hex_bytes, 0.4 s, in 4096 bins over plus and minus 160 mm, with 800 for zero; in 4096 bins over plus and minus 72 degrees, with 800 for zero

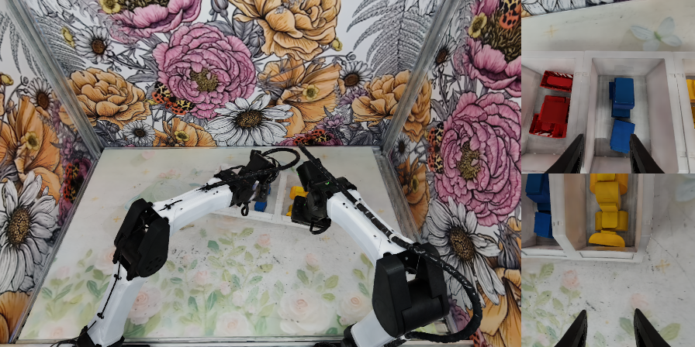R 125 748 475, -11 94 33, 97 17 -16, 42. L -20 774 609, 11 76 65, 98 1 -18, 42. Camera 885, 0 76 65, 100 0 0

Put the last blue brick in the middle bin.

8008008008008008008BB8068017F680080080088E
